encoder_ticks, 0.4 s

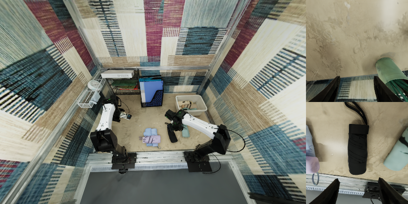R joints 45 87 69 -72 0 33, 186 -123 121, -1 -1 -100, 21 -98 0, 69. L joints 8 89 86 -83 0 112, 282 344 185, 6 2 -100, -97 24 -6, 60. Camera -112 59 889, 63 -1 -78, -2 -100 -1
2557,3037,2838,1224,2052,2419,69,2137,3055,3026,1109,2047,3323,60

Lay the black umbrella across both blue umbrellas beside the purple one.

2555,3061,2730,1354,2052,2418,72,2137,3055,3026,1109,2047,3323,60
